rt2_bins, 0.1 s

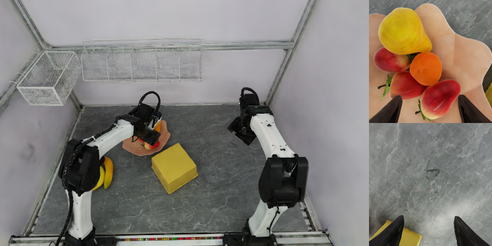R 399 -307 165, 31 0 -95, -65 -73 -21, 66. L 459 105 92, 42 -10 -90, -53 -83 -15, 73. Camera -116 -58 892, 63 -1 -77, -2 -100 -1

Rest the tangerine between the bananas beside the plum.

0 128 128 128 128 128 128 81 128 127 127 128 128 128 60
